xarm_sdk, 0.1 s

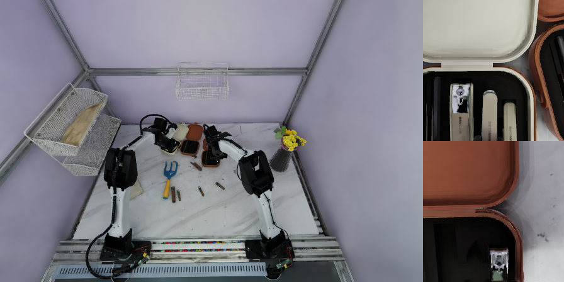R 453 -96 43, 32 -1 -95, -6 -100 -1, 11. L 537 177 39, 40 -20 -89, -46 -89 0, 10. Camera -119 -56 883, 63 -1 -78, -1 -100 0
right.set_servo_cartesian([453.4, -95.8, 42.6, -179.2, -18.5, -3.7])
right.set_gripper_position(97)
left.set_servo_cartesian([536.6, 176.9, 39.5, -179.7, -26.8, -27.3])
left.set_gripper_position(94)

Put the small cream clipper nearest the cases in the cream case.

right.set_servo_cartesian([451.9, -96.7, 39.3, -179.3, -17.6, -3.3])
right.set_gripper_position(0)
left.set_gripper_position(0)
